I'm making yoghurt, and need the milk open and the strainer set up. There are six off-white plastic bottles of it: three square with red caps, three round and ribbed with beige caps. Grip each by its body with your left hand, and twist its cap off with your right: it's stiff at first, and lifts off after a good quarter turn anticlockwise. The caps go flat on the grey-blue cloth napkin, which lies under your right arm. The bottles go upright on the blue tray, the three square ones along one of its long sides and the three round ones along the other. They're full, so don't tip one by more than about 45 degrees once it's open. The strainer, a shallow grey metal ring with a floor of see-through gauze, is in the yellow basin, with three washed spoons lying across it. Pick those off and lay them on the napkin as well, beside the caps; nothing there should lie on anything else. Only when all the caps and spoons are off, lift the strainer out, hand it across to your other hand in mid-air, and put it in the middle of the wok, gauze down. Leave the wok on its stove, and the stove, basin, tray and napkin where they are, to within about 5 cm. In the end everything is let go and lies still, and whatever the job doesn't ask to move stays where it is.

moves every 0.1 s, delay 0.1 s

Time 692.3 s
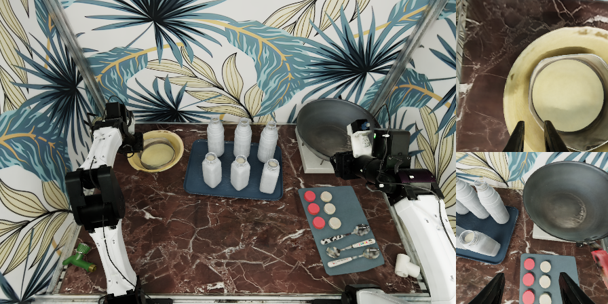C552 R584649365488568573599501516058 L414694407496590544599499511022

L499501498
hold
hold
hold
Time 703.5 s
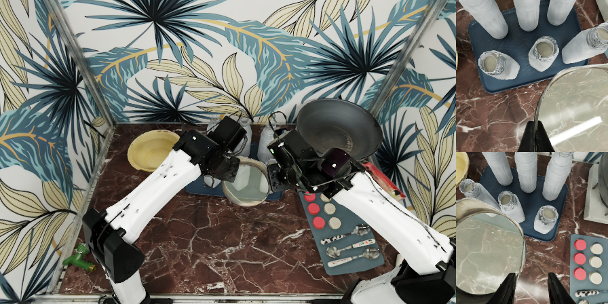C552 R536652352486583554597500525035 L500660361515590542594500466003

R489520512 L500502500
R491521512 L500502500
R494515509 L500502500
R496513509 L500502500
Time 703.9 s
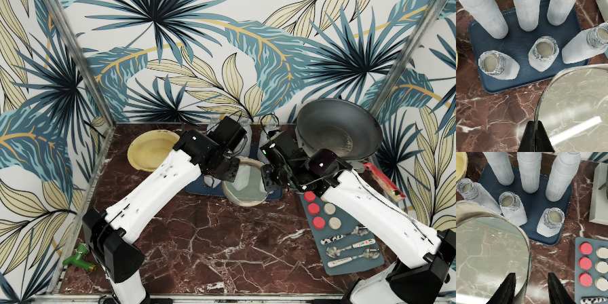C552 R533656355486583554597500525035 L500660361515590542594500466003

R498512508 L500502500
R499513508 L500502500
R499515508 L500502500
R499515508 L500502500
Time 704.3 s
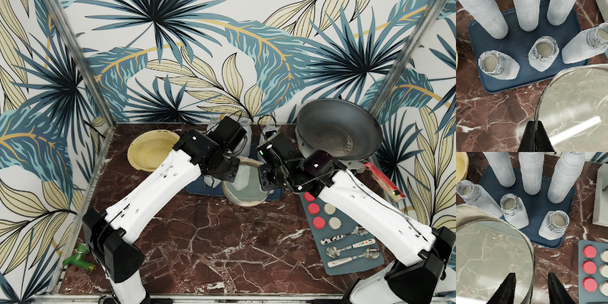C552 R532658356485582555597500525035 L500660361515590542594500466003

R500515508 L500502500
R500513507
R500511504
R500509502
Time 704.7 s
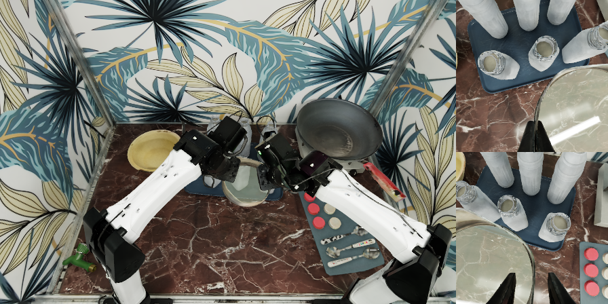C552 R532660358486582555597500524035 L500661361515590541594500466003

R500508501
R501507501
R501508501
R501506501
